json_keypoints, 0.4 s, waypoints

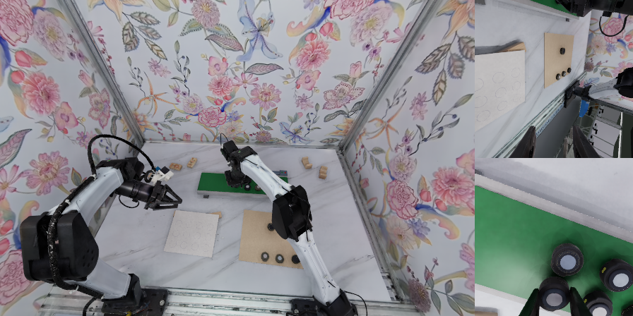R 443 1 68, 20 9 -98, 34 -94 -2, 29. L 269 199 195, 0 -84 -55, 1 -55 84, 37. Camera -44 -36 809, 65 4 -76, 6 -100 -1
{"right": {"points": [418.9, -9.6, 185.3, 434.7, 24.2, 68.7, 451.3, -21.6, 67.9]}, "left": {"points": [269.2, 299.2, 260.9, 269.3, 183.1, 219.2, 268.5, 214.2, 171.6]}}

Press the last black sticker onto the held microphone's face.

{"right": {"points": [416.5, -10.3, 181.9, 431.6, 19.1, 64.7, 445.9, -19.9, 64.1]}, "left": {"points": [269.2, 299.2, 260.7, 269.2, 183.2, 218.9, 268.3, 214.2, 171.4]}}
